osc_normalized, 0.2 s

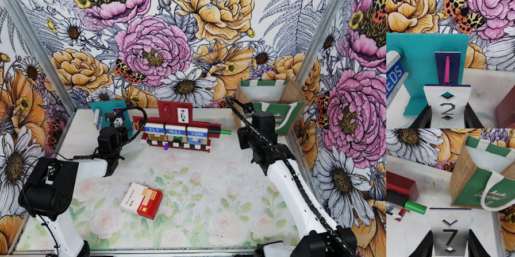R 395 -269 257, 84 -1 -53, 12 -97 22, 40. L 511 256 146, 97 12 -22, 12 -99 1, 39. Camera -135 -58 885, 65 -1 -76, -1 -100 1

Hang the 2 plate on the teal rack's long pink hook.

[0.000, 0.000, 0.000, 0.000, 0.000, 0.000, 0.39, 0.028, 0.015, 0.010, 0.000, 0.000, 0.000, 0.39]
